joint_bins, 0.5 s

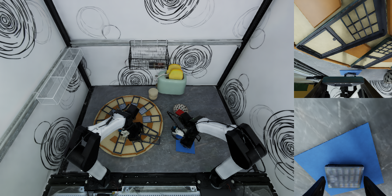R joints 29 92 48 -47 -1 -29, 219 -188 27, -1 0 -100, 84 -55 -1, 64. L joints -29 91 57 -48 26 -109, 228 103 89, -8 -46 -88, 99 -17 0, 53. Camera -123 66 885, 64 0 -77, 0 -100 0

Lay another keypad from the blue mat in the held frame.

130 129 128 128 129 131 123 128 128 128 128 128 128 114
